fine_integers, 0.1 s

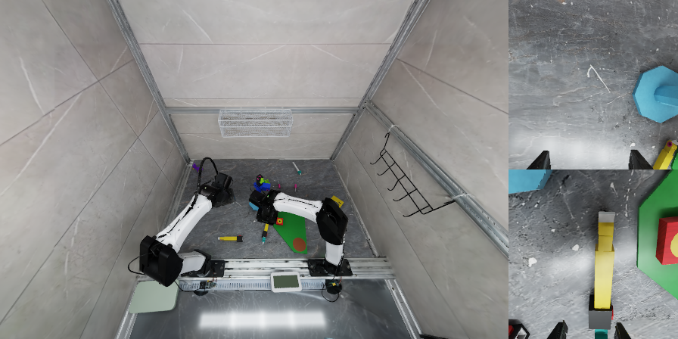R 208 -2 77, -2 5 -100, -27 -96 -4, 37. L 289 204 185, 43 -6 -90, 25 -95 18, 56. Camera -122 65 910, 65 -1 -76, -1 -100 0
20758,-158,7651,-30684,4148,416,3734,28901,20359,18488,29124,4279,6387,5647

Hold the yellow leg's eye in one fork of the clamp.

20501,-1033,7409,-31060,4200,516,3736,28905,20355,18498,29127,4258,6371,5684
